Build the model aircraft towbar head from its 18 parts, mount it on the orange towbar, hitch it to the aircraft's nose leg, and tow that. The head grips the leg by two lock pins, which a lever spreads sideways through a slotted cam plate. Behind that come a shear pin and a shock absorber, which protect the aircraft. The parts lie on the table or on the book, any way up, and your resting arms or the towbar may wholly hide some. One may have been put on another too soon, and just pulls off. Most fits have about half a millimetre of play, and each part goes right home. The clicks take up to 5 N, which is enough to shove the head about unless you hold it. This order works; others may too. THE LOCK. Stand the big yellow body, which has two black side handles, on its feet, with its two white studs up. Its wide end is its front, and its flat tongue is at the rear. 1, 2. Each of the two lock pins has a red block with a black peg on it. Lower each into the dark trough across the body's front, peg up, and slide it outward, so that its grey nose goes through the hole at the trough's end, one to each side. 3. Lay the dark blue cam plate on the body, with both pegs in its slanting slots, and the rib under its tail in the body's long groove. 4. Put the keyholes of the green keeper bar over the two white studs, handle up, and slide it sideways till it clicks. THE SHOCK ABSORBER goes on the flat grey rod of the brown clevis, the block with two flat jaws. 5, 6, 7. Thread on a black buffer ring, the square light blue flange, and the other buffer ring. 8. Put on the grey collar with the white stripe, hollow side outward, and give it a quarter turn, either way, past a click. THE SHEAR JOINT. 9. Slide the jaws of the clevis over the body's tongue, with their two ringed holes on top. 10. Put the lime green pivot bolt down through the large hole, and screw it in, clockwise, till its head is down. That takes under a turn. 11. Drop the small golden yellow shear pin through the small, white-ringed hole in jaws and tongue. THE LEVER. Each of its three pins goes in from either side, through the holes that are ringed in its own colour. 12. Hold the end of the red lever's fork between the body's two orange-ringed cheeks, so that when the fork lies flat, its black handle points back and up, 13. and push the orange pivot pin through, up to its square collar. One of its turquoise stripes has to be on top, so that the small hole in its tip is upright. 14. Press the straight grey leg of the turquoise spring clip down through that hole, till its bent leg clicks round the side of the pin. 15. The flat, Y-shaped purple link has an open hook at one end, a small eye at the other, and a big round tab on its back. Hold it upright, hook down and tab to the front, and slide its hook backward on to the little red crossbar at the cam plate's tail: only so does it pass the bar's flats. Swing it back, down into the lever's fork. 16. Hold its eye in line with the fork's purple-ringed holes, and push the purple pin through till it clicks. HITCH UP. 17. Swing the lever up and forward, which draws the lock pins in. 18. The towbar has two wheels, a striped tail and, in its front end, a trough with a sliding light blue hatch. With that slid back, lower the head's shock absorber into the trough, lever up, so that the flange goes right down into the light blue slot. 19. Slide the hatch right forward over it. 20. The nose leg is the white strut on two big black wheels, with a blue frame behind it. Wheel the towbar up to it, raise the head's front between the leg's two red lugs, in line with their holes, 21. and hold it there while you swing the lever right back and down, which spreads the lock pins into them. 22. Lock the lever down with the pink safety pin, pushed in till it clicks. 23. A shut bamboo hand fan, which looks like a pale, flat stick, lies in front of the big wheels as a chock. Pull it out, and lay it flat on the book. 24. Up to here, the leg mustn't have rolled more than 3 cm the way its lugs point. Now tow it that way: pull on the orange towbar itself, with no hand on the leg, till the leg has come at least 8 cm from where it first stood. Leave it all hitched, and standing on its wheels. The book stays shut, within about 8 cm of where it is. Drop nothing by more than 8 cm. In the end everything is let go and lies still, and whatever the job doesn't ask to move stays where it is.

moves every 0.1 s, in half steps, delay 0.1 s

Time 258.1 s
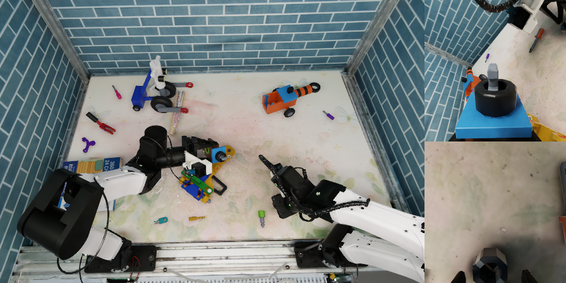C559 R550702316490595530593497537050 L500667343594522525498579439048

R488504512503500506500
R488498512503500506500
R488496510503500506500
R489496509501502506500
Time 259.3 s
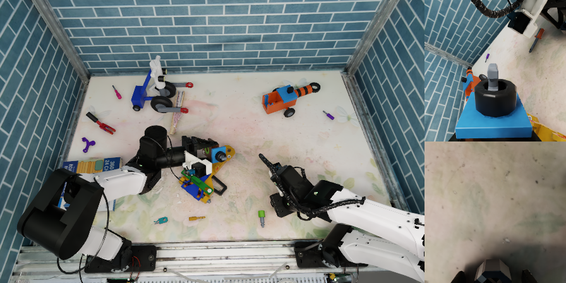C559 R549702317488594531593500537050 L500667343594522525498579439048

R500498500500500500464
R500498502500500500481
R500498502500500500488
R500498500500500500488
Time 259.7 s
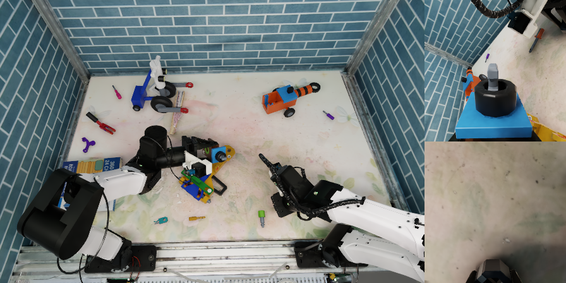C559 R549702317488594531593500537028 L500667343594522525498579439048

R500498500502500500488
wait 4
R491480505504496501490
R482462512508490503490
R466448524519482507490
R453442532527474508490
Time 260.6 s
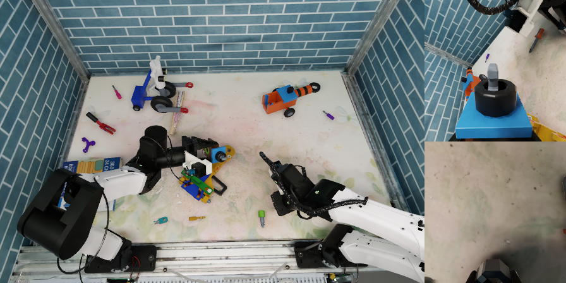C559 R547698320484592535592501539028 L500667343594522525498579439048

R445448533533470507490
R438448540537470507490
R431442545543470510490
R427436548546470515490
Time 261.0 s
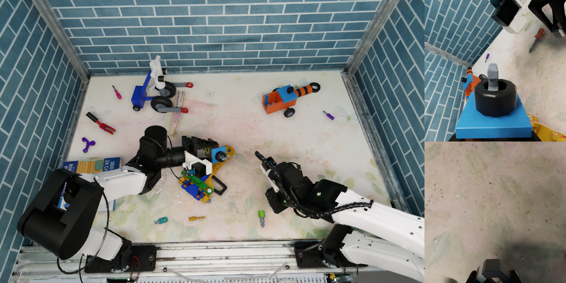C559 R539692322475587544585498552028 L500667343594522525498579439048

R425430548550470515490
R423424544550472517490
R422418538552472517490
R425414534552474519490
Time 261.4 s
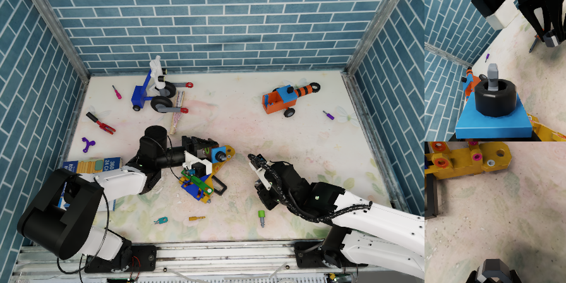C559 R528683327461573556576491565028 L500667343594522525498579439048

R425408530554476520490
R428404526554478522490
R431400519554478522490
R435398515554480522490
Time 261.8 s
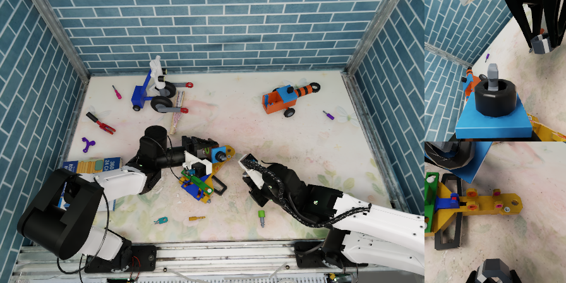C559 R519674329449558564569483571028 L500667343594522525498579439048

R442400510551484523490
R447402505549486523490
R453406502545488523490
R458412500543490522490
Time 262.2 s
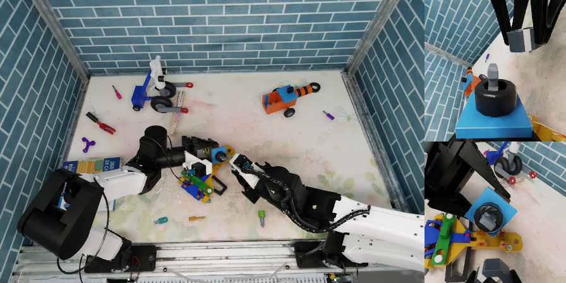C559 R510661329438539569564473572028 L500667343594522525498579439048

R469440506534494517490
R478466511523498511490
R486492516515500506490
R488500514509500505490
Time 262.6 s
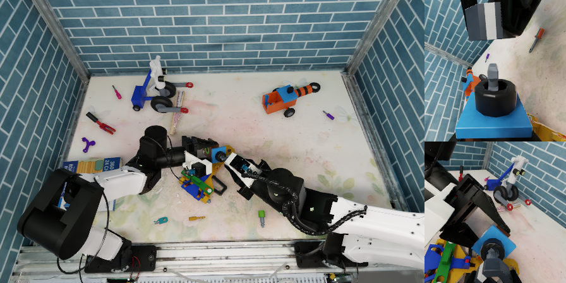C559 R506655330434527570563468571028 L500667343594522525498579439048

R488502514509500505490
R490498513507500507490
R495496509507500507490
R497494506505500507490
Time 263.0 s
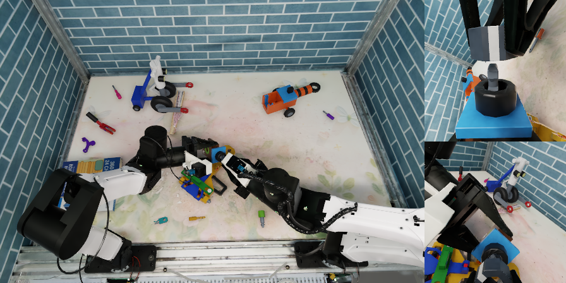C559 R505656331434526571563467570028 L500667343594522525498579439048

R497494504505500505490
R497496504503500505490
R497498504
hold
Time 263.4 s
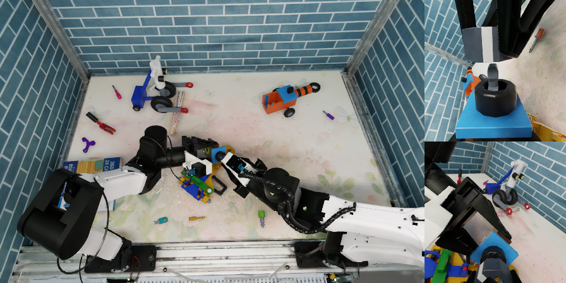C559 R504656331434524571564467570028 L500667343594522525498579439048

hold
hold
hold
hold
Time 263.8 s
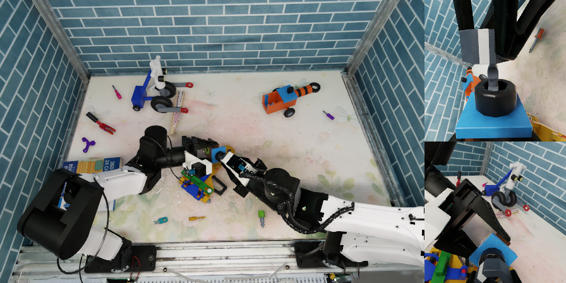C559 R504655332434522572564468569028 L500667343594522525498579439048

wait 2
R502506498
R504508499
R504508499
hold
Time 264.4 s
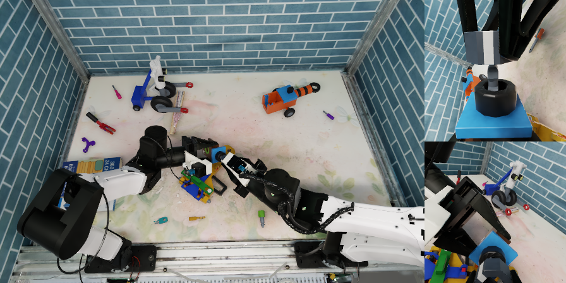C559 R505657332434524572564467569028 L500667343594522525498579439048

hold
R500496500
R500496500
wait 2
R500498502
R498500502502498500490
R498500502
R496502501
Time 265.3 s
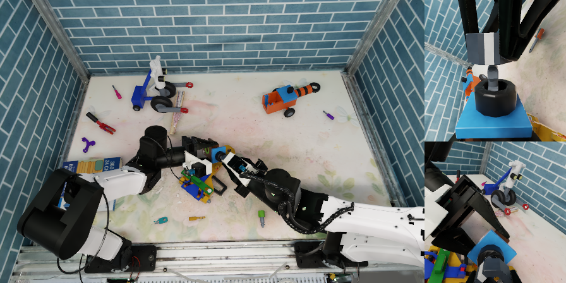C559 R505656332434522572564467569028 L500667343594522525498579439048

R496504501
R496506501
R496506501
R496506501
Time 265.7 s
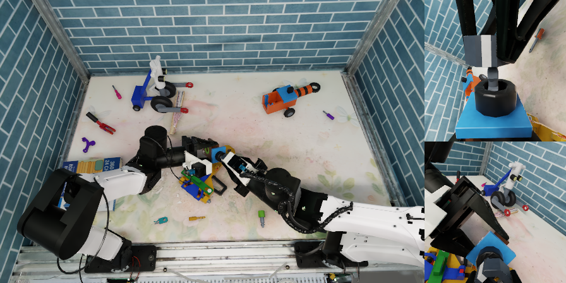C559 R505656332434522572564467569028 L500667343594522525498579439048

R496506501
R496506501
R495508503
R497510504
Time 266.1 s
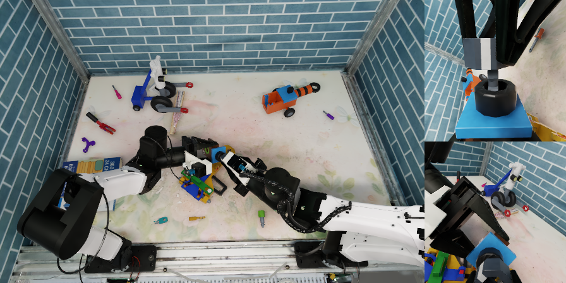C559 R505656333434522572564467569028 L500667343594522525498579439048

R499512506497502495490
R503514505497502495490
R502518502497502494490
R498520500495498493490
R496516499497498495490
R494512499
R496508499 L500496498
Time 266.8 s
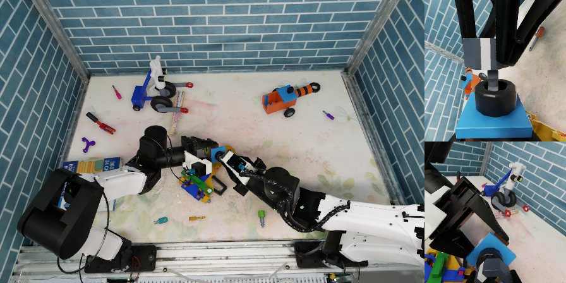C559 R504657333434522572564467569028 L499668343594523526498579438048

R496506499498500498490 L500496498
R496506499
R496506499
R496506499
R496506499
R496506499
R496506499
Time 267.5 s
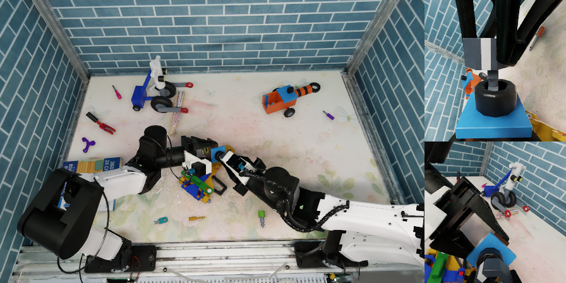C559 R504657333434521572564467569028 L499668343594523526498579438048

R498506500
R498504500
L502496498
hold
